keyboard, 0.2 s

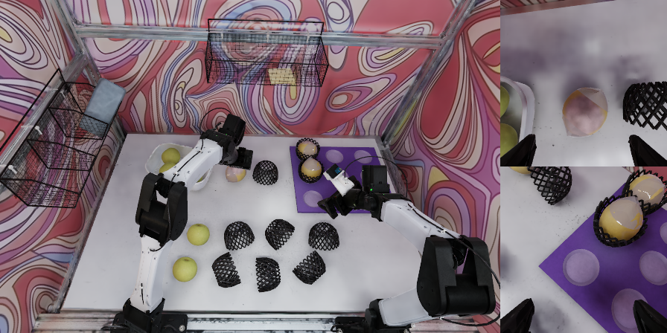R 289 774 496, -39 73 57, 75 -10 65, 95. L -40 763 628, 10 87 48, 98 -2 -18, 89. Camera 886, 2 78 62, 100 -3 0

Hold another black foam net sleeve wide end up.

R> a5 r5 s17 k4 q4 l5 L> r1
